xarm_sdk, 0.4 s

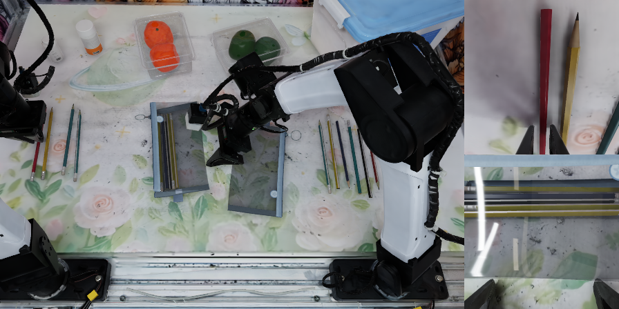R 287 28 14, -9 69 -72, 99 14 0, 90. L 299 410 18, 0 0 -100, 9 -100 0, 15. Camera -119 -8 704, 48 -2 -88, 0 -100 2
right.set_servo_cartesian([286.9, 28.3, 14.3, 179.9, -44.1, 97.9])
right.set_gripper_position(812)
left.set_servo_cartesian([299.3, 410.3, 17.9, -179.8, 0.1, 5.2])
left.set_gripper_position(135)

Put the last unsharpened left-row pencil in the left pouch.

right.set_servo_cartesian([286.7, 28.2, 14.2, 180.0, -44.0, 97.8])
left.set_servo_cartesian([299.2, 409.8, 13.9, -179.7, -0.2, 4.6])
left.set_gripper_position(142)
